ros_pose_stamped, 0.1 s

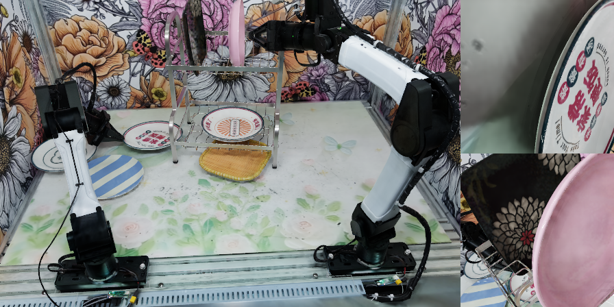R 372 -72 415, 66 73 -20, 68 -68 -27, 24. L 501 346 41, 24 -69 -68, 27 -63 73, 4. Camera -556 42 763, 79 -4 -61, -6 -100 -1
right_pose: {position: {x: 0.3721, y: -0.0724, z: 0.4146}, orientation: {x: -0.743, y: -0.213, z: -0.537, w: 0.337}}
right_gripper: {position: 0.0236}
left_pose: {position: {x: 0.5007, y: 0.3459, z: 0.0406}, orientation: {x: 0.900, y: 0.176, z: 0.059, w: 0.394}}
left_gripper: {position: 0.0045}

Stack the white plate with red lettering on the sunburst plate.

right_gripper: {position: 0.0238}
left_pose: {position: {x: 0.5036, y: 0.3579, z: 0.0659}, orientation: {x: 0.897, y: 0.172, z: 0.079, w: 0.399}}
left_gripper: {position: 0.0000}
